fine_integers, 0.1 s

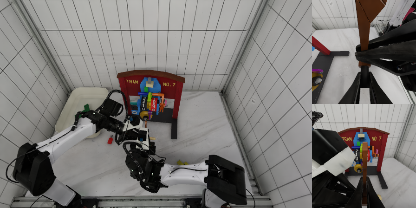R 251 -22 248, 99 -13 -1, -13 -99 -1, 5. L 255 10 200, -13 -84 -53, -99 13 2, 17. Camera -120 -62 880, 64 0 -76, 0 -100 0
25108,-2238,24762,21719,-1621,21459,544,25524,985,19998,14856,-16780,7988,1730

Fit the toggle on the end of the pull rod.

25012,-1878,24838,21827,-1477,21560,0,25501,944,20053,14852,-16714,7922,4056
